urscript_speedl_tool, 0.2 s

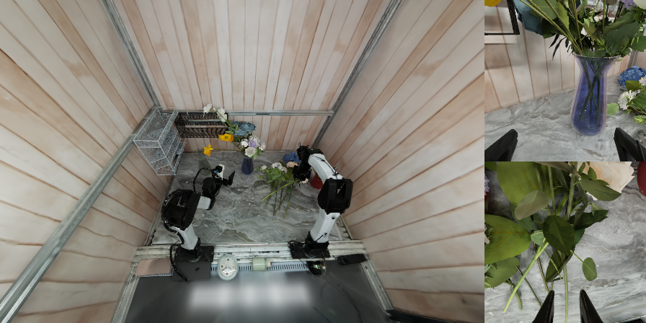R 359 768 494, 1 100 1, 90 0 -44, 23. L -92 725 535, 47 1 88, 88 0 -47, 93. Camera 897, 0 77 64, 100 -1 0

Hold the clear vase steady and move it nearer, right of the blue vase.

speedl(in_tool([0.000, 0.000, 0.000, 0.00, 0.00, 0.00]), a=5) # right
rq_move(190) # right
speedl(in_tool([-0.003, -0.111, -0.090, 0.25, -0.02, 0.01]), a=5) # left
rq_move(0) # left
